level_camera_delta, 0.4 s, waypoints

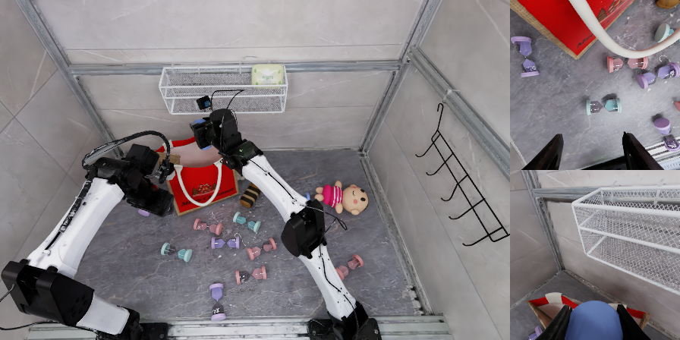R -184 552 652, -62 19 76, 78 6 62, 43. L -286 670 411, 9 97 23, 93 0 -36, 55. Camera 897, 0 77 64, 100 1 0

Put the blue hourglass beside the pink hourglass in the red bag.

R496573514486501489457 L500500500500500500499
